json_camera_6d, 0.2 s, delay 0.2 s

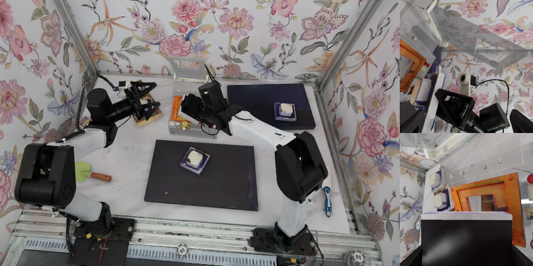R -27 -91 885, -48 -20 85, 75 41 52, 87. L -157 -130 815, 84 -45 31, 0 -57 -82, 93. Camera 865, 1 -55 -83
{"right": {"position": [-0.027, -0.091, 0.885], "rotation": [0.447, -0.893, 0.049, 0.752, 0.405, 0.520], "gripper": 0.087}, "left": {"position": [-0.157, -0.130, 0.815], "rotation": [-0.545, -0.690, 0.476, 0.000, -0.567, -0.823], "gripper": 0.093}}

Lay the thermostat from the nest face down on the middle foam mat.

{"right": {"position": [-0.017, -0.110, 0.848], "rotation": [0.540, -0.805, 0.245, 0.436, 0.517, 0.736], "gripper": 0.070}, "left": {"position": [-0.131, -0.128, 0.816], "rotation": [-0.548, -0.688, 0.476, -0.001, -0.569, -0.823], "gripper": 0.094}}
